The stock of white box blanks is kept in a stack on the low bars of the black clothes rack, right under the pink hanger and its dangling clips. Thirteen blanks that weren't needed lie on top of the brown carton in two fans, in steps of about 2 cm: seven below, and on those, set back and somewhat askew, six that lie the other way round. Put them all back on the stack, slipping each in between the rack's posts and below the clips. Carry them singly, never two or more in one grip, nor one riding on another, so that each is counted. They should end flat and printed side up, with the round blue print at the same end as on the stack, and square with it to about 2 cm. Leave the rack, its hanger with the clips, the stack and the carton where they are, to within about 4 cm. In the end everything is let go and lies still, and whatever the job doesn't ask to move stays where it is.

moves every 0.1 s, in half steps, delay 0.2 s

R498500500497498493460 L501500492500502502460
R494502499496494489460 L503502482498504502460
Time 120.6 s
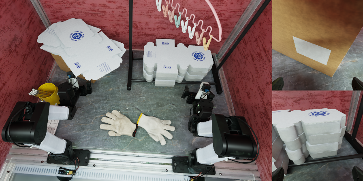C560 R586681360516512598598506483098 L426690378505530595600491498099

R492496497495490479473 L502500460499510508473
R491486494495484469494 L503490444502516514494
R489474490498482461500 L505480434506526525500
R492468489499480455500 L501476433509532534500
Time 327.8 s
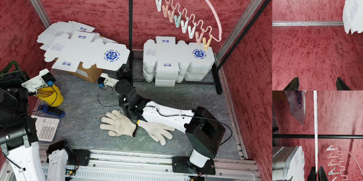C560 R496639365492502600502400502001 L399610340474500597501600500054

R577486474503480505499
R577490474503480505499
R575492474504480503499
R575498474504480503499
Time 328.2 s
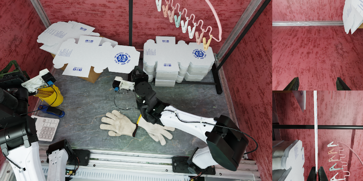C560 R510639362485502599502400503001 L399610340474500597501600500054

R573502473502480500499
R571506475500480500499
R569508475500480498499
R567512472498480498499
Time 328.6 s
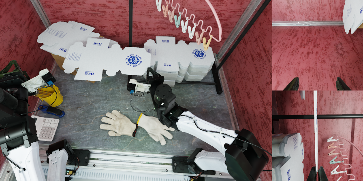C560 R524639360479501598504400502001 L399610340474500597501600500054

R565516472499480496499
R563518472499480496499
R563518474499480496499
R563520476499480496499
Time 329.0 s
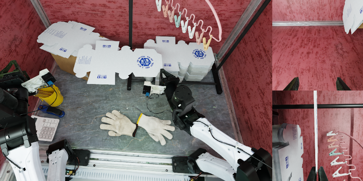C560 R538639358474500597504400501001 L399610340474500597501600500054

R562518478499480496499
R560518477499480496499
R560518481499480496499
R559518485501482496499
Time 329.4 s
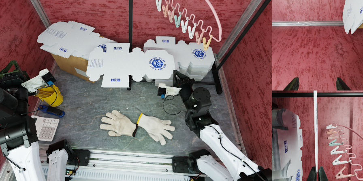C560 R553639357472500596504400501001 L399610340474500597501600500054

R557518487501484496499
R556516491501484496499
R559514497503486496499
R562514506503488496499
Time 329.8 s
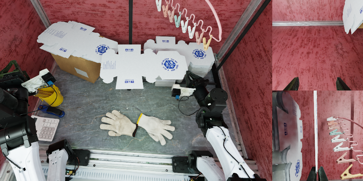C560 R567640357471500596503400501001 L399610340474500597501600500054

R561508510503490494499
R559498513505492495499
R560486520507494493499
R563486526509496493499
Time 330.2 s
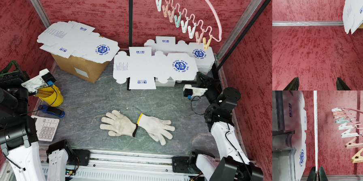C560 R581646360471504596503400505001 L399610340474500597501600500054

R564492531507498493499
R565496535505500495499
R565496537505502495499
R562494542503502494499
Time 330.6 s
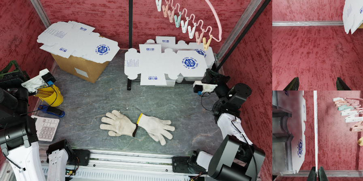C560 R593646366473504596503400505001 L399610340474500597501600500054

R561500546501504496499
R559504552499504496499
R558508554499504496499
R553512559496504497499
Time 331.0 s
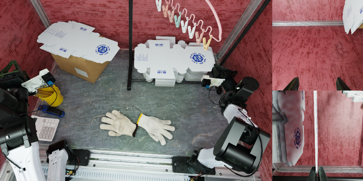C560 R604647374475504597502400505001 L399610340474500597501600500054

R547516560494504497499
R530514541494504499499
R520518538492504499499
R514522539490504498499
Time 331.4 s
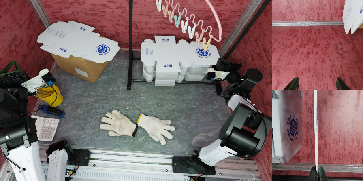C560 R612648384476505597500400505001 L399610340474500597501600500054

R517524543490504498499
R512528540488504500499
R505528531488504500499
R502526527488502500499
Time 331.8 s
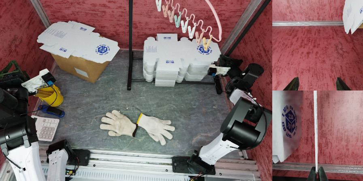C560 R615649390477507597499400507001 L399610340474500597501600500054

R502524523490502500499
R503522517492502501499
R502524514490502500499
R500524514490502500499
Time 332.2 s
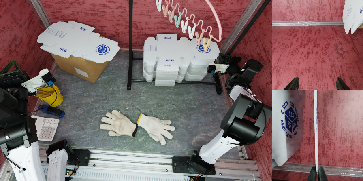C560 R615650393477510597499401510001 L399610340474500597501600500054

R497522518490502500499
R498522514490502500499
R498522510492502501499
R499518504494502501499
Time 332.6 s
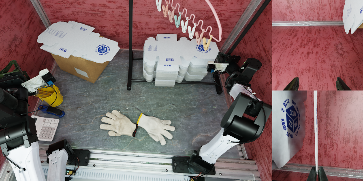C560 R615651395477513597498401512001 L399610340474500597501600500054

R499516504
R499514504
R500514502
R498512502
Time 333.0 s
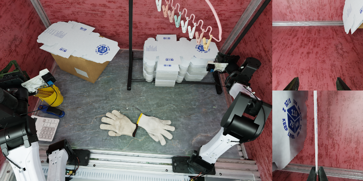C560 R616652396478514597498401513001 L399610340474500597501600500054

R498508502
R498504500
hold
hold
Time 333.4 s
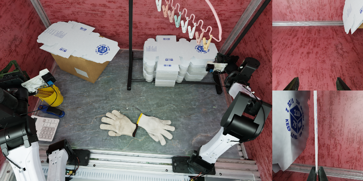C560 R615654396478515596499401515001 L399610340474500597501600500054

hold
hold
R500502500500500500540
R500502500500500500540
R500502500500500500540
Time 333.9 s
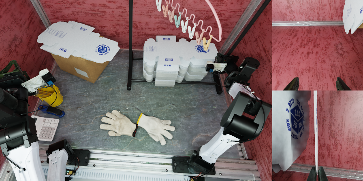C560 R615654396478515596499401515013 L399610340474500597501600500054

R500502500500500500514
R500502500500500500507
hold
hold
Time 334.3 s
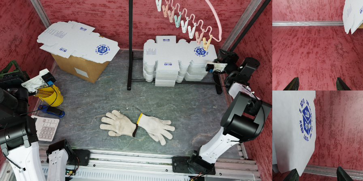C560 R615654396478515596499401515053 L399610340474500597501600500054

hold
R498518498483500505500
R496534497466502509500
R494536497454502511500
R493530495446502510500
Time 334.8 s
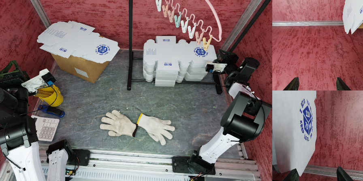C560 R615656396478520595501402521053 L399610340474500597501600500054

R493518491446500506500
R496514489445498503500
R499508482457498501500
R500502476470496499500
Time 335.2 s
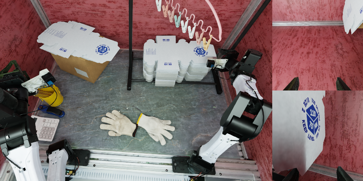C560 R616654398479539590502408540053 L399610340474500597501600500054

R503496458488496500500
R508478451504496499500
R510460441516498501500
R507436432526500500500
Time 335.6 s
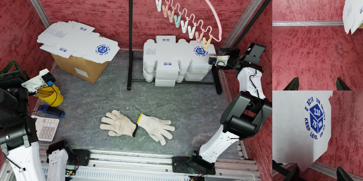C560 R616656396478548585500413549053 L399610340474500597501600500054

R487418439533502497500
R470414447533502497500
R447424451531504499500
R435438453526506500500
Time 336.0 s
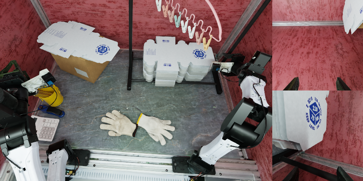C560 R617652385482541589502409542053 L399610340474500597501600500054

R422452457522508502500
R419458463520510501500
R422462467518514501500
R424468470516516501500
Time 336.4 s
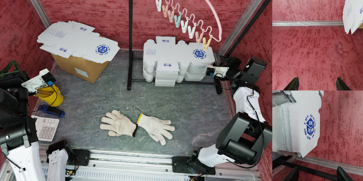C560 R605649378483534592503406535053 L399610340474500597501600500054

R426470472516516501500
R429472472516518501500
R433474475516518501500
R435476477516520503500
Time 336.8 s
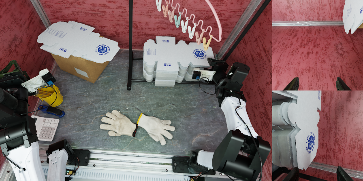C560 R590648374486531594503405531053 L399610340474500597501600500054

R436474480516520503500
R436474480518520503500
R438474482518520503500
R440474482518520503500
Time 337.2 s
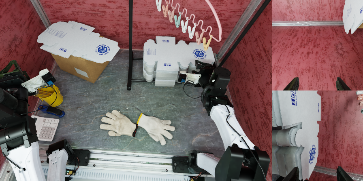C560 R575649371489528595503404528053 L399610340474500597501600500054

R439472486519520505500
R441472489519520505500
R441470489519520505500
R442472493519520507500
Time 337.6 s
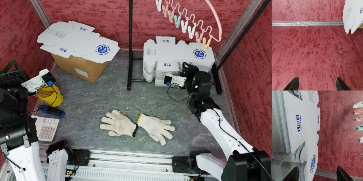C560 R559649369491524597503403524053 L399610340474500597501600500054

R442482497517520507500
R441486501515520506500
R439484502515520506500
R437474502517520509500
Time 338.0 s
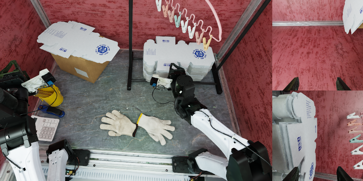C560 R545650368494520598502402521053 L399610340474500597501600500054

R436462506520520511500
R434456508522518514500
R434460510522518514500
R432464507520518511500
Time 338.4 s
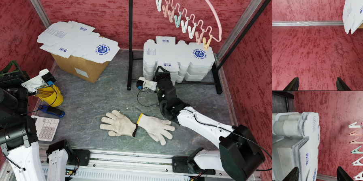C560 R531653367498518598500402518053 L399610340474500597501600500054

R432466507518518511500
R430468507517516511500
R432470507516516513500
R430474507517516511500
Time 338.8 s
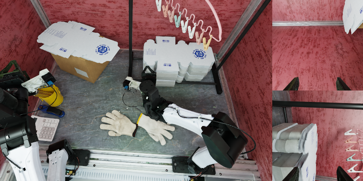C560 R517654368502514599500401514053 L399610340474500597501600500054

R428478507515516510500
R428480507513516510500
R428478505513516508500
R431480503513516508500
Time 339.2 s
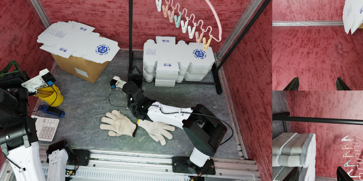C560 R502655369506510599500400510053 L399610340474500597501600500054

R429484501511516506500
R427488500510516504500
R427488502510516504500
R429492501508514501500
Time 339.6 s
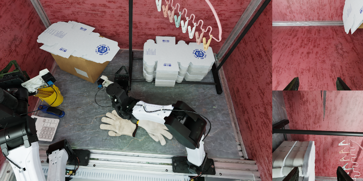C560 R488655370510506599501400506053 L399610340474500597501600500054

R439496504506512499500
R446498506506510499500
R461496516504508499500
R472496524504506499500
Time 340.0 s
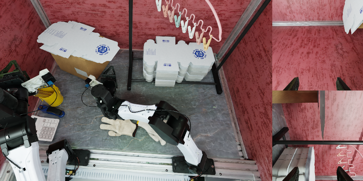C560 R475656370514502599502400502053 L399610340474500597501600500054

R489492541
R504490553
R509490546
R514488551
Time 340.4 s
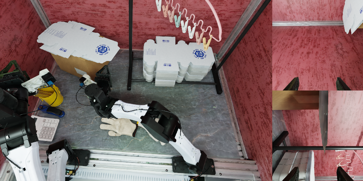C560 R470657374515500599502400500053 L399610340474500597501600500054

R511490544
R504490539
R503492535500498500500
R503492531
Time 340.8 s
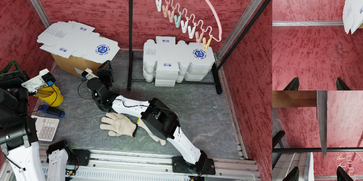C560 R473655380518500598502400500053 L399610340474500597501600500054

R501492529
R502494523
R501484516
R502474512
